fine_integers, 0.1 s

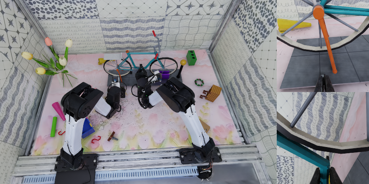R 501 -47 101, 100 -5 -1, -2 -18 -98, 12. L 438 105 32, 94 -7 -33, -8 -100 -3, 0. Camera -117 2 858, 51 -2 -86, -5 -100 -1
50069,-4657,10133,-13368,11630,-13721,1192,43760,10471,3232,25324,-1317,18068,0

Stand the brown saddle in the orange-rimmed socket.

50067,-4846,8834,-13486,11586,-13679,0,43075,11338,5477,24957,-644,18660,0
